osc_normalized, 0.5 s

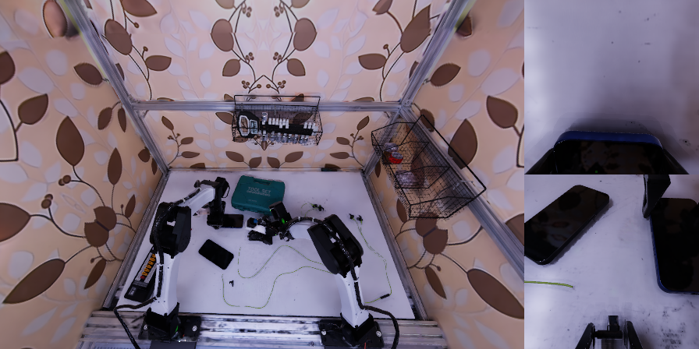R 333 48 27, -4 83 -55, 100 4 0, 18. L 417 215 14, -2 9 -100, 100 3 -2, 71. Camera -58 -25 896, 65 3 -76, 3 -100 -2

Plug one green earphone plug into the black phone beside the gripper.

[0.168, 0.048, -0.003, 0.045, 0.000, -0.227, 1.00, -0.002, 0.000, -0.002, -0.005, 0.001, -0.103, 0.35]
